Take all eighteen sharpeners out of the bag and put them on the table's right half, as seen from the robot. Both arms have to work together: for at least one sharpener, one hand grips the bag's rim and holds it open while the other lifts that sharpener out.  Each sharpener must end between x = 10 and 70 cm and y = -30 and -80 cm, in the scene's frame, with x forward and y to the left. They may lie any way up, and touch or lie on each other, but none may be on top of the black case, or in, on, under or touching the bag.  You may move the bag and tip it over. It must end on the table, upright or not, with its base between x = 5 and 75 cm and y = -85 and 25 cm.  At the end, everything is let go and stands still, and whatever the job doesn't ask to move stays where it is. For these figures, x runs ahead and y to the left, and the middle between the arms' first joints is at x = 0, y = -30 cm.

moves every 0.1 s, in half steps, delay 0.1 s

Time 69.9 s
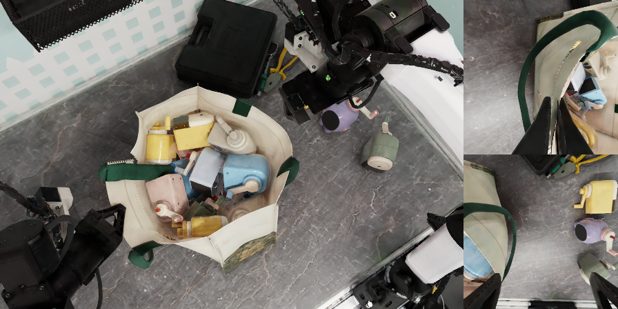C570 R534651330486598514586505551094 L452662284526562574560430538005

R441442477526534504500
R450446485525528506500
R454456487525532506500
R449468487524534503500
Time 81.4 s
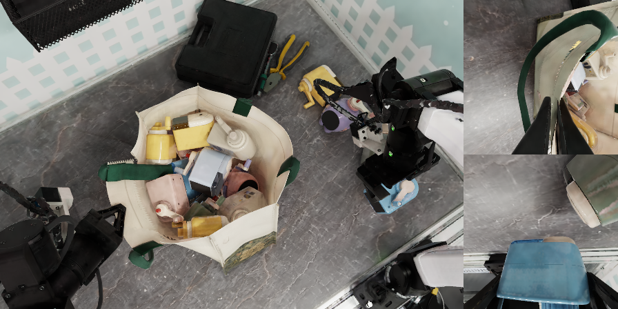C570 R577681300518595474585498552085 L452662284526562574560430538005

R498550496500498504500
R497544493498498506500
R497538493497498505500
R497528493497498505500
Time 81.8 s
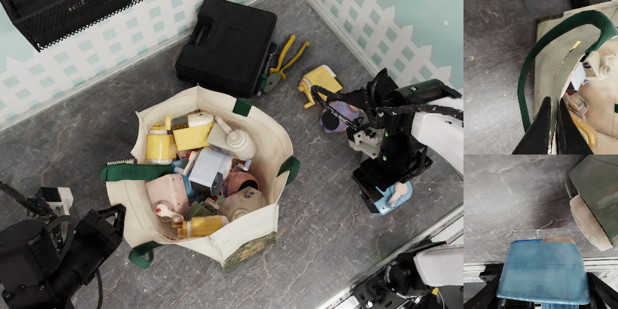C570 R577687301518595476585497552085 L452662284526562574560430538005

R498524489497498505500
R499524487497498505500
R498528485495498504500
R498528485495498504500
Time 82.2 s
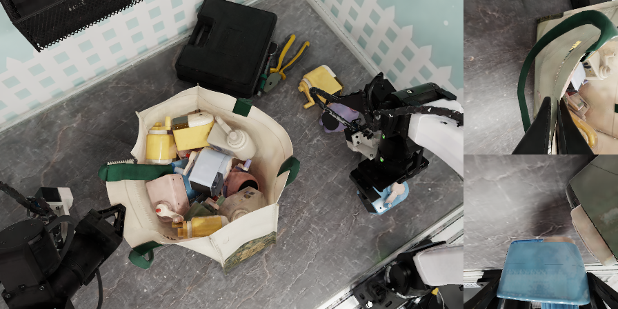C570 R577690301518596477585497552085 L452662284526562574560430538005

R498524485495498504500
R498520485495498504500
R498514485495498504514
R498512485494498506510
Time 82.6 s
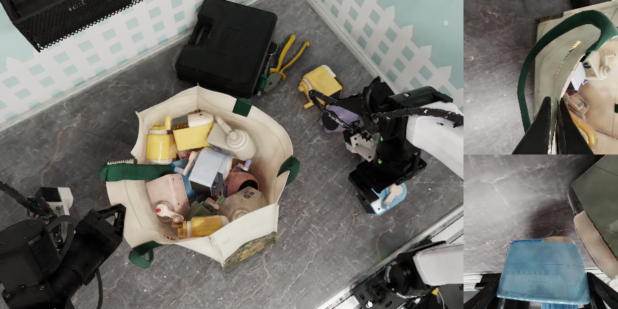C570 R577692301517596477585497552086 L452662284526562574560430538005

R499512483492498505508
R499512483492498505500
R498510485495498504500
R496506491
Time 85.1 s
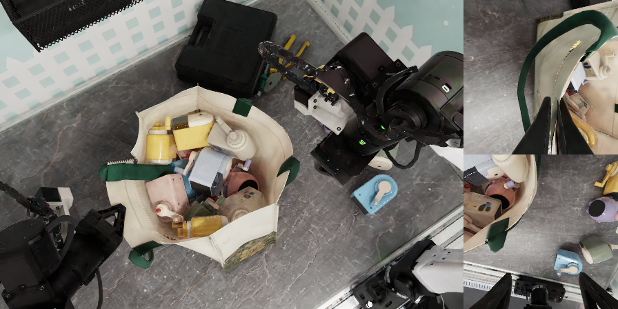C570 R538647305485598512567501574068 L452662284526562574560430538005

R441476515513500501500
R435480516515498498500
R413478518518494497500
R434484518514498500500
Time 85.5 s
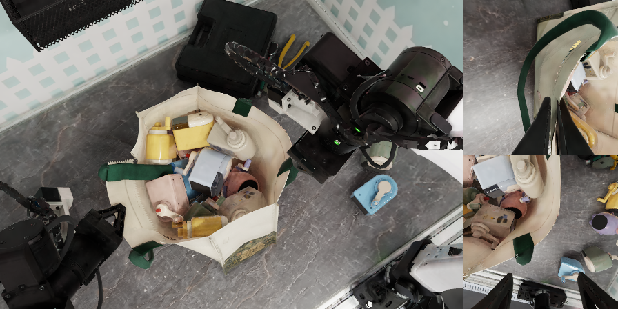C570 R527644305485598515562498578068 L452662284526562574560430538005

R439498521515500495500
R435508520516498494500
R413514521518494490500
R432512518516496494500
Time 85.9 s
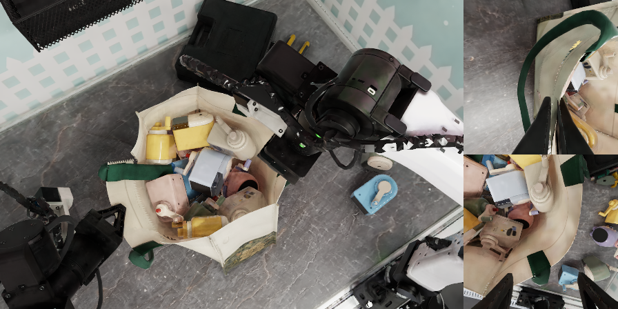C570 R519645305487598517559493581068 L452662284526562574560430538005

R440522528516498494500
R444530536517498492500
R435538539515494491500
R440534535514496492500
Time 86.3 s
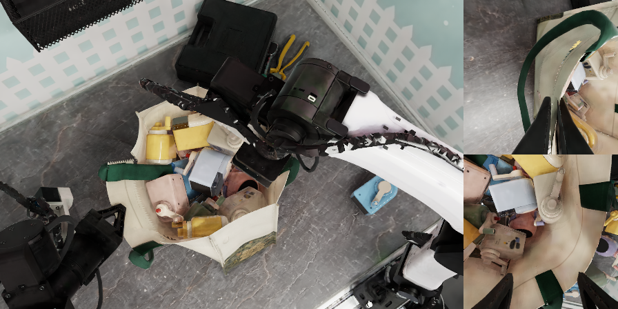C570 R511650307494598519554487583068 L452662284526562574560430538005

R457530539512496496500
R471520543513496499500
R475516543514496500500
R476520542513496499500
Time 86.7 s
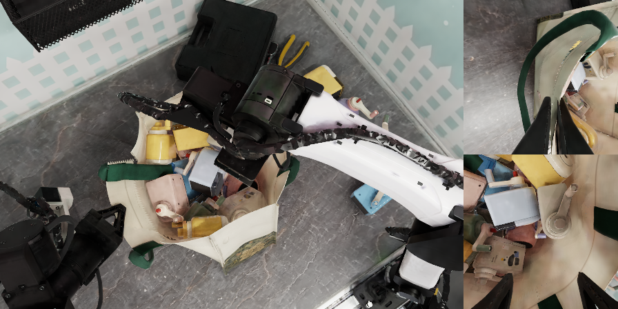C570 R506656309498598520551484585068 L452662284526562574560430538005

R479522541511498498500
R483520539509498496500
R486518536509500496500
R486516534508500498500
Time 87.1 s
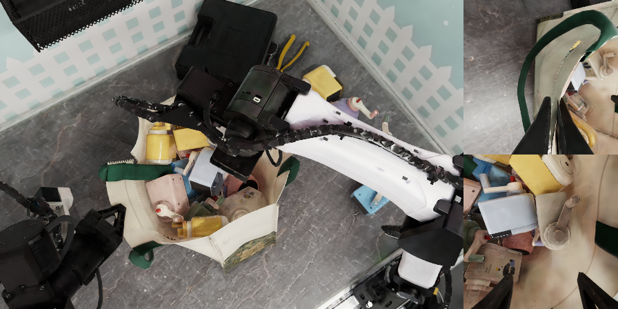C570 R504660312499598522548482586068 L452662284526562574560430538005

R486514534510500499500
R486514534510500499500
R488512530510500499500
R490510527508500498500
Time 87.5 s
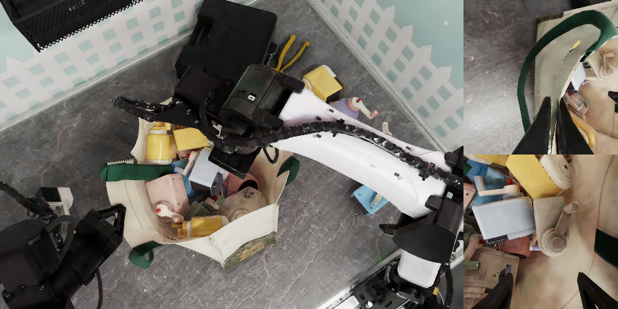C570 R504661313499597522547481586068 L452662284526562574560430538005

R492508523507502500500
R492508523506502499500
R493508522507502500500
R492508521507502500500
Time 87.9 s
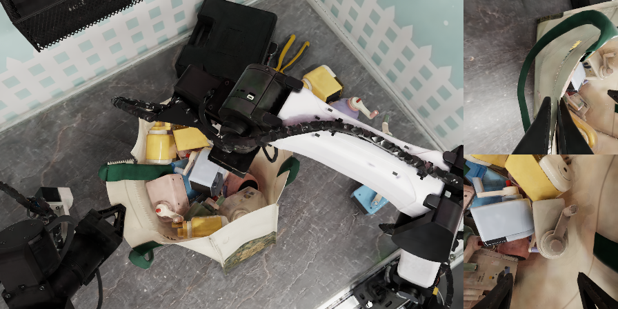C570 R503661314499597523546480586068 L452662284526562574560430538005

R492504516507502500500
R495502511
R497500508
R498498503
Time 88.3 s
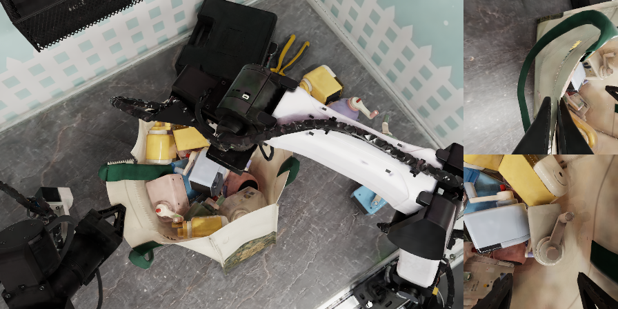C570 R503663316500597525547478586068 L452662284526562574560430538005

R499496502
hold
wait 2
R498526506
R498554515
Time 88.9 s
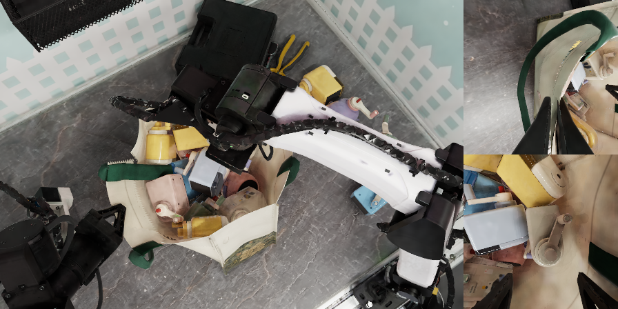C570 R502663317500597526547477585068 L452662284526562574560430538005

R498574518
R500576519
R493560515
R493550512
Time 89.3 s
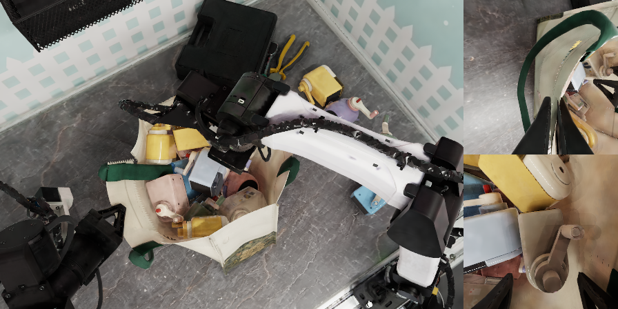C570 R503673320501597526548477585068 L452662284526562574560430538005

R493536507
R496530510
R499524509
R502522508
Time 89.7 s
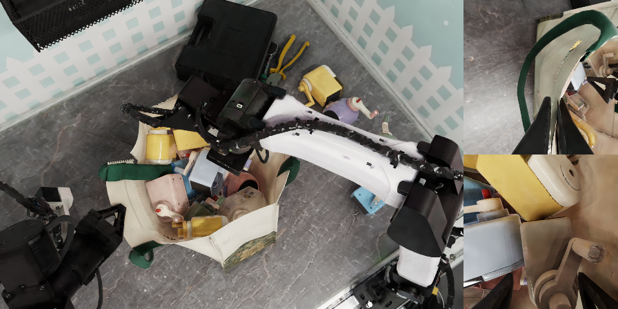C570 R502675320499597526547478585068 L452662284526562574560430538005

R505520508502500497494
R506520506502500497494
R507518504500500496488
R509514501500500496488
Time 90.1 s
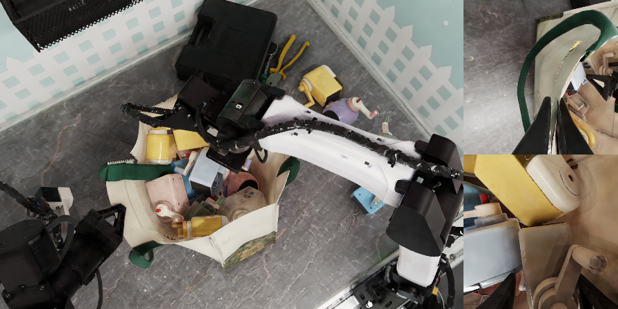C570 R501677321499596527548477585058 L452662284526562574560430538005

R506508499499500497488
R503502495498500499488
R499498494497500501488
R500498496500500500488
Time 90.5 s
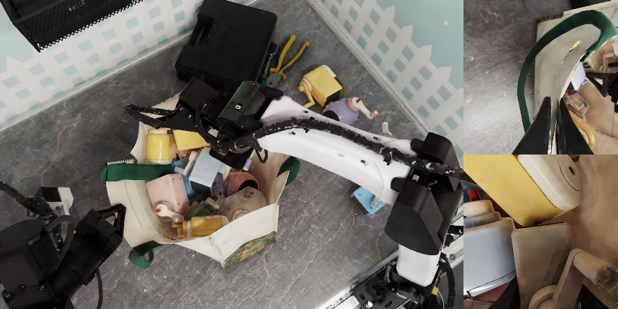C570 R502678321500596526548477585047 L452662284526562574560430538005

R500498496500500500488
R500498496500500500494
R500498496500500500494
R500484496500500500494
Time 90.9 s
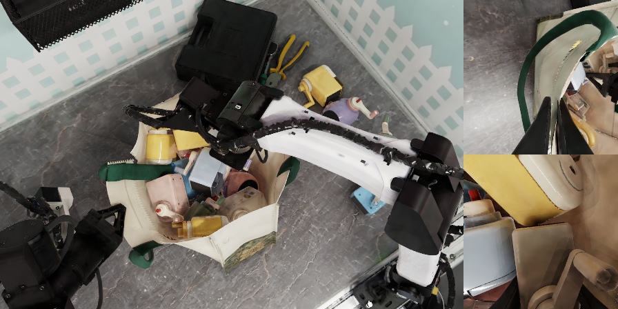C570 R502678321500596526548477585046 L452662284526562574560430538005

R500470493500500500504
R496442491
R493416489
R489402484
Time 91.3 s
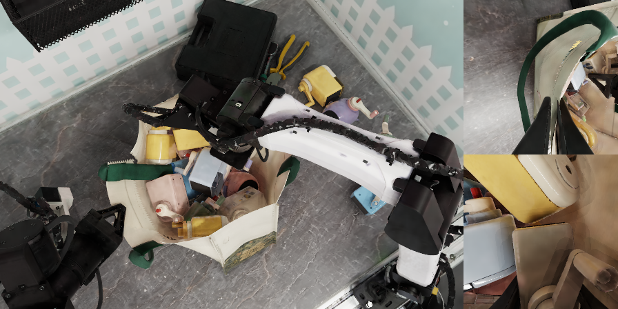C570 R502675321501596526547477585046 L452662284526562574560430538005

R491404477
R499440478
R506470483496502495500
R509492489497502493500
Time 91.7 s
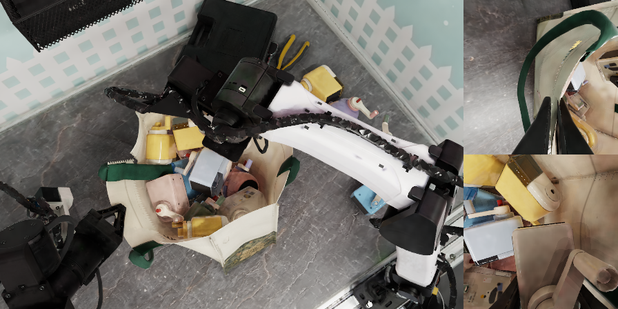C570 R500662320498596528547477585046 L452662284526562574560430538005

R503494495
R497490498
R493484500
R493486500
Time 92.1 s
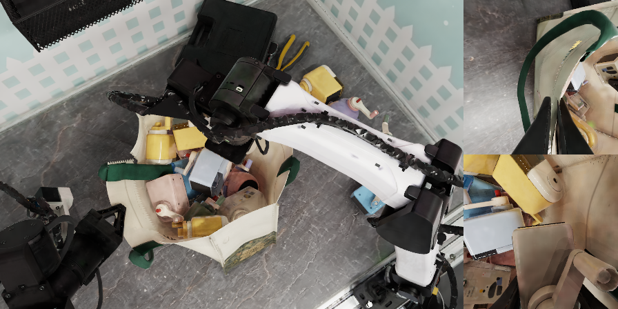C570 R501662319501597526547477585046 L452662284526562574560430538005

R494490498
R497498498
hold
hold
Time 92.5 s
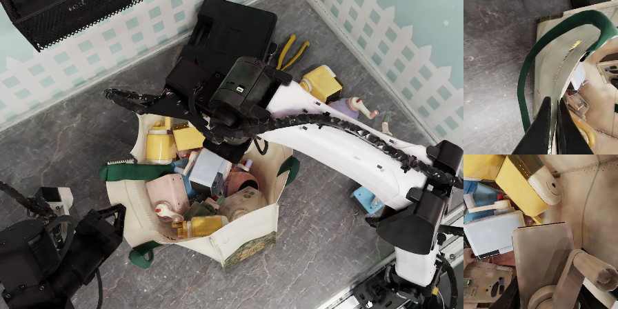C570 R501661318500596527548476585046 L452662284526562574560430538005

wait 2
R511458486505508510500
R524416470512514519500
R550382463517522525500
R571356462521526530500
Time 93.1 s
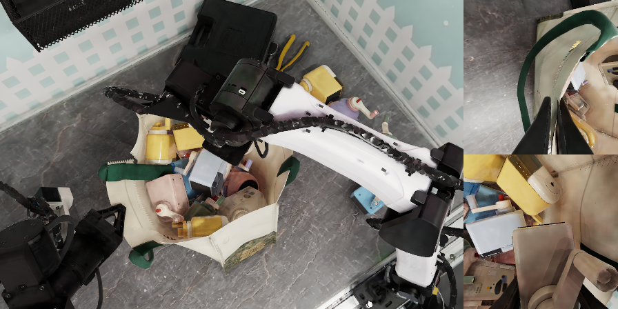C570 R501658317498596529551476582046 L452662284526562574560430538005

R592378478519528526500
R600420492515528517500
R598456503511528509500
R568484508505520503500
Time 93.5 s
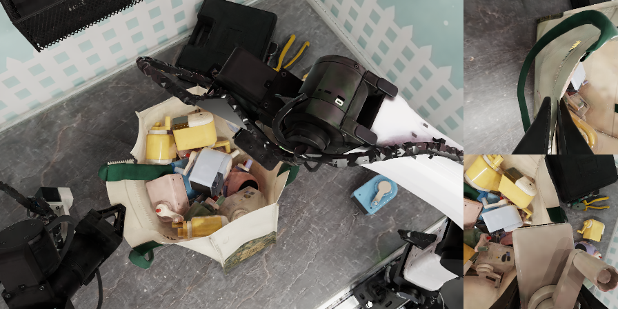C570 R513638312488591539563477574046 L452662284526562574560430538005

R569496515505520503500
R576504515504522505500
R594504517506524506500
R566494516509518508500
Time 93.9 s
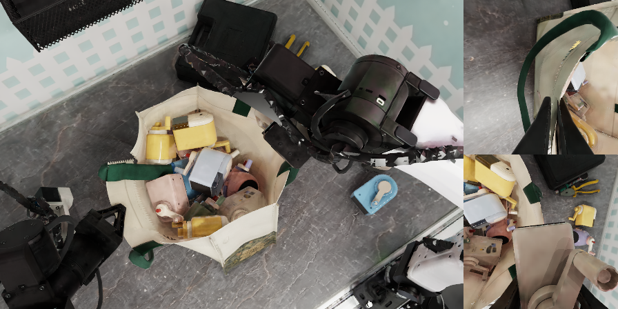C570 R525638313494591540571476567046 L452662284526562574560430538005

R559504516511518509500
R558522517507518507500
R571540519506522506500
R552524519506518506500
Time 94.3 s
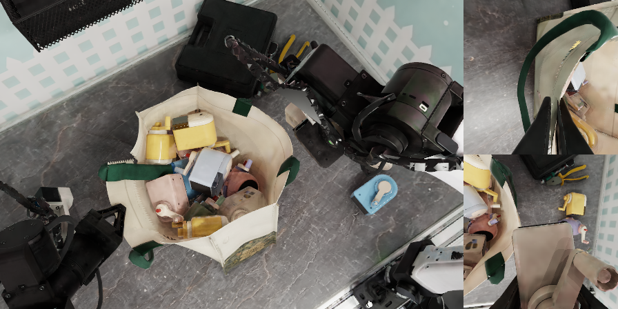C570 R538642314499591541578475558046 L452662284526562574560430538005

R544524516506514509500
R544532516508516510500
R560552514506518506500
R545536512506514506500
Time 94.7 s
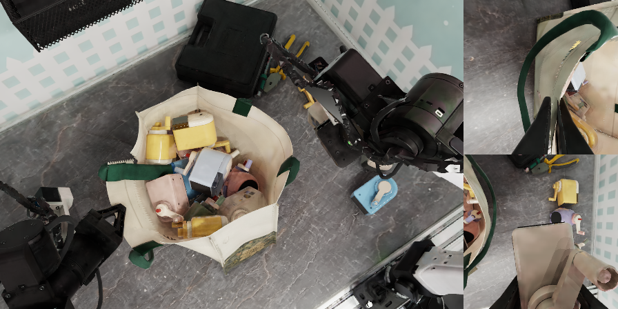C570 R546647315502591542582475551046 L452662284526562574560430538005

R536536514506512506500
R537542516507512507500
R553560514504516505500
R537542512504512505500
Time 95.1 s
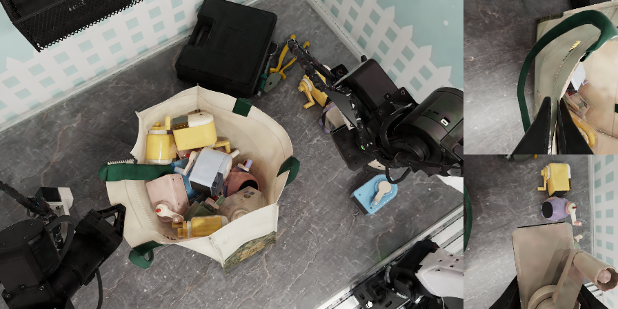C570 R556656316507591541587475541046 L452662284526562574560430538005

R526544512506510506500
R522556514506512506500
R533576511505516503500
R524554511505514503500
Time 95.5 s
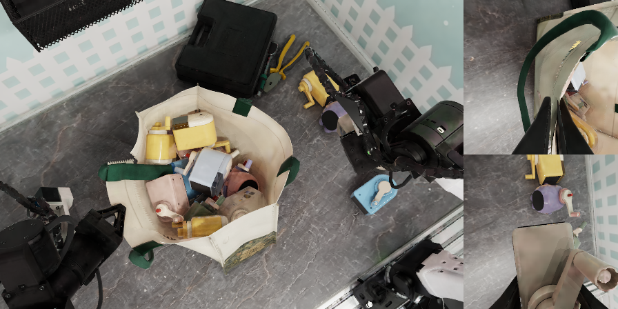C570 R561663316511591539590474536046 L452662284526562574560430538005

R512554515508514505500
R506558516510518506500
R510576514508520503500
R510582511508518503500
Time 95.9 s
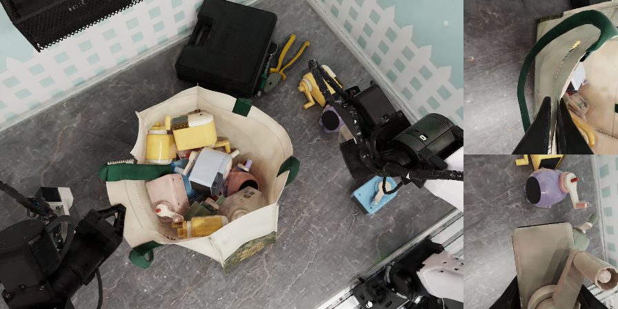C570 R563674316513592538592474531046 L452662284526562574560430538005

R505580515510512504500
R501564517510508504500
R498552518510504504500
R497544519511504505500
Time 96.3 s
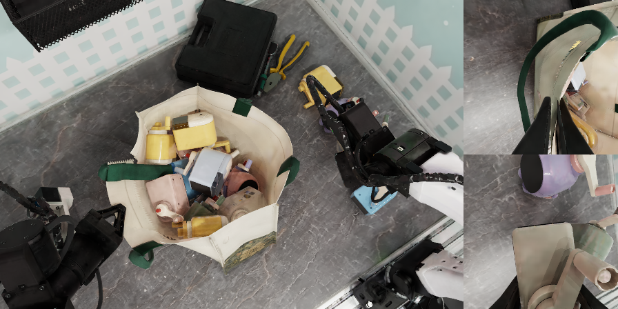C570 R564686315516592536593473526046 L452662284526562574560430538005

R501542513510504504500
R504538509506504502500
R504532509506502502500
R504528509506502502500
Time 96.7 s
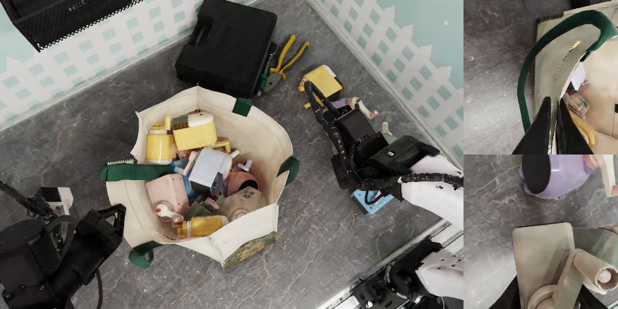C570 R564691316515591538593474525046 L452662284526562574560430538005

R506528506
R507526504
R507526504
R506522502
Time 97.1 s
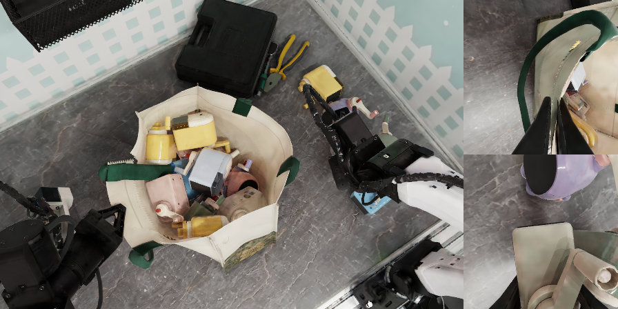C570 R564694317515591539593474525046 L452662284526562574560430538005

R506518502
R508514503503502499518
R509512501503502499518
R508512498500502500512
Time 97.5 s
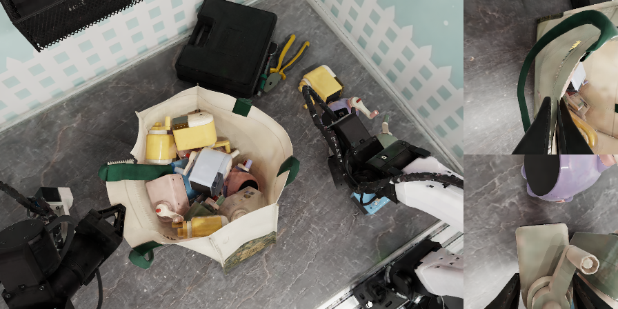C570 R563695318514590540593474525063 L452662284526562574560430538005

R510514495
R510514495
R509514494
R506510494
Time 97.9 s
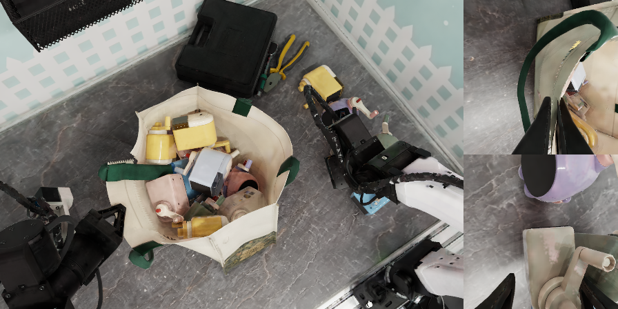C570 R564696318515590540594474524063 L452662284526562574560430538005

R502506497
hold
hold
hold
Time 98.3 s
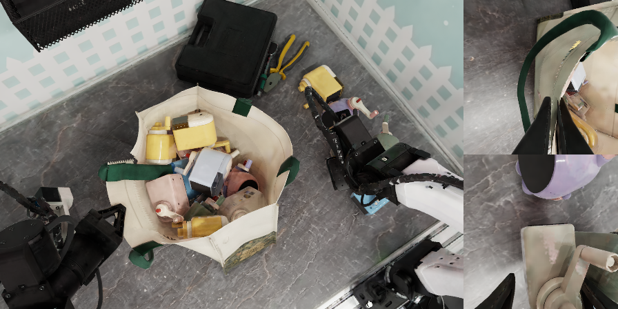C570 R565697317515590540594474523063 L452662284526562574560430538005

R490454486
R480406476501502503500
R467362470500506512500
R462340467502514520500
R465350459496520521500
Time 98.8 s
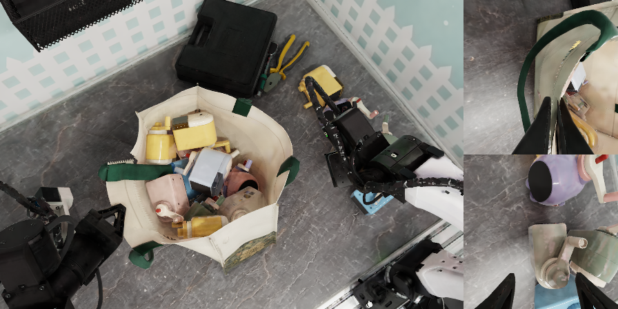C570 R560683317511590542595478523063 L452662284526562574560430538005

R461364449487520520500
R446374451486520522514
R432382457486522522514
R416400461484522521508
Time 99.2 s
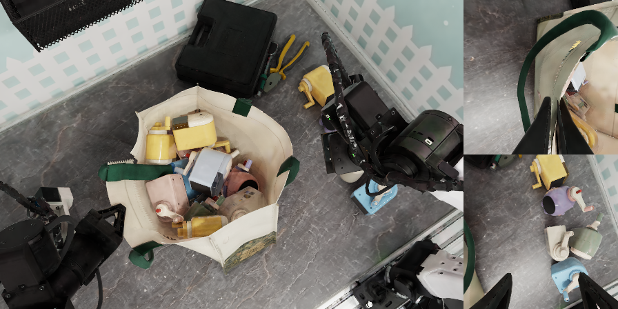C570 R550659314502590543598491516073 L452662284526562574560430538005

R406410465484524521500
R412434468487524518500
R419454470489522514500
R428470471490520512500
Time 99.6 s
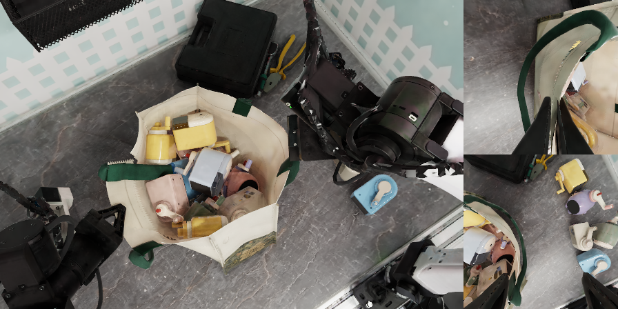C570 R531644311494592539600503507078 L452662284526562574560430538005

R448478477492516509500
R444488476493516507500
R437498477493516507500
R421504476493516507500
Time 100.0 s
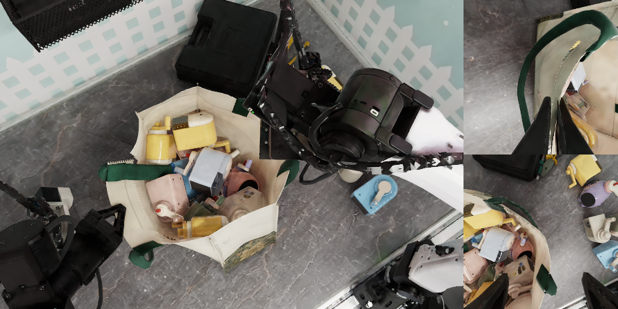C570 R521643309493593536600507501078 L452662284526562574560430538005

R437506479494514506500
R442516480492516505500
R441524477491518504500
R431532475488518504500
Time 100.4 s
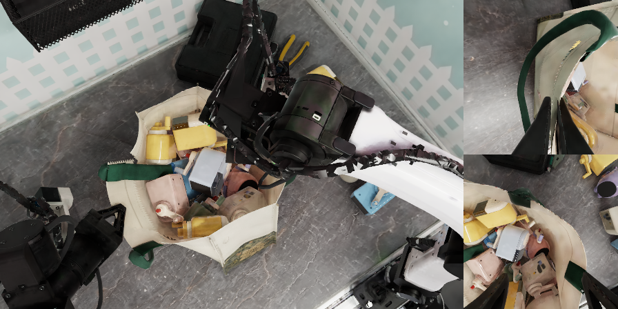C570 R510647307494594534599508494078 L452662284526562574560430538005

R442530475489514502500
R450538478487514501500
R450540482486516503500
R442548483485516502500
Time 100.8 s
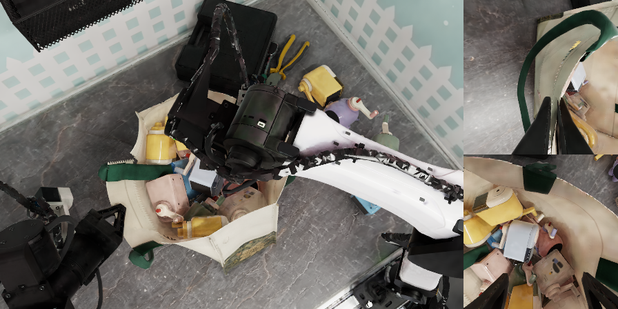C570 R503654306497596529599506488078 L452662284526562574560430538005

R450544482486514500500
R456542484486512500500
R464532486487510501500
R467526489487510501500
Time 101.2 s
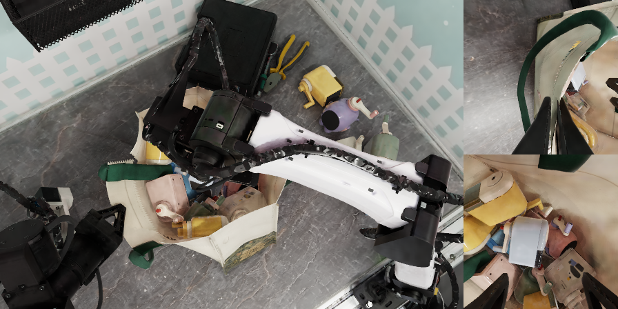C570 R495663305501598522598504481078 L452662284526562574560430538005

R471524489490508501500
R479522489490508501500
R485516490491506499500
R484512492493506500500
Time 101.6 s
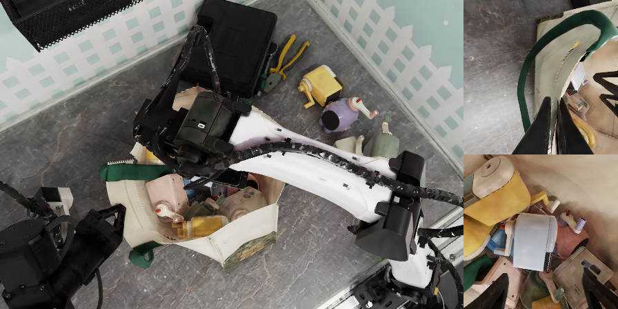C570 R492668304502599517597502477078 L452662284526562574560430538005

R484510492493504500500
R488512490494504498500
R489512491494504498500
R491508492494504498500
